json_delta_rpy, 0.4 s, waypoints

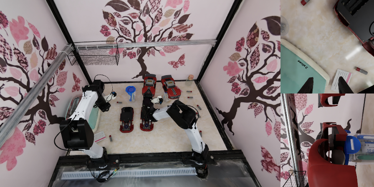R 455 -20 173, 98 -19 2, 2 0 -100, 36. L 310 304 181, 18 0 -98, -70 -70 -12, 40. Camera -150 49 860, 65 0 -76, -3 -100 -3

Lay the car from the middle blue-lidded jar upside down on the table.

{"right": {"position": {"x": 0.2, "y": -0.5, "z": 29.0}, "rotation": {"roll": 0.7, "pitch": -0.4, "yaw": 0.2}, "grip": 0.00}, "left": {"position": {"x": 0.9, "y": 0.3, "z": 0.1}, "rotation": {"roll": 0.0, "pitch": -0.3, "yaw": 0.3}, "grip": 0.42}}
